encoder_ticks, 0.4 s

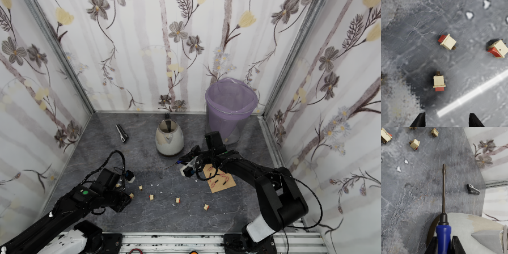R joints 24 91 51 -5 -45 -100, 304 -33 149, 16 85 -50, 51 36 78, 14. L joints -25 48 26 -45 5 3, 161 214 65, 30 -22 -93, -51 -86 4, 39. Camera -114 -52 864, 65 -2 -76, 0 -100 2
2320,3081,2630,1988,1535,914,14,1766,2597,2340,1531,2104,2079,39

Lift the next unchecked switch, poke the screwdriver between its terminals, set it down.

2320,3081,2630,1988,1535,914,0,1761,2598,2341,1562,2068,2058,39
